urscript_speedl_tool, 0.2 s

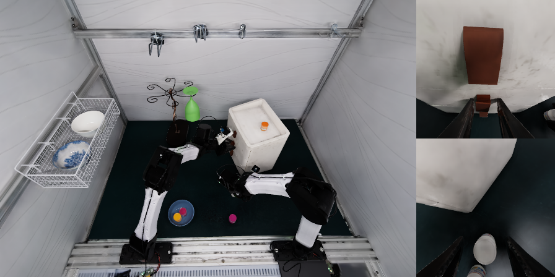R 181 848 413, 29 80 52, 77 13 -63, 67. L 124 758 596, 92 32 25, 27 -3 -96, 36. Camera 879, 0 76 64, 100 0 0

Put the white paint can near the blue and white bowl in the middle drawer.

speedl(in_tool([-0.001, 0.004, 0.004, -0.01, 0.00, -0.01]), a=5) # right
rq_move(88) # right
speedl(in_tool([0.002, 0.000, 0.000, 0.00, 0.00, 0.00]), a=5) # left
rq_move(175) # left
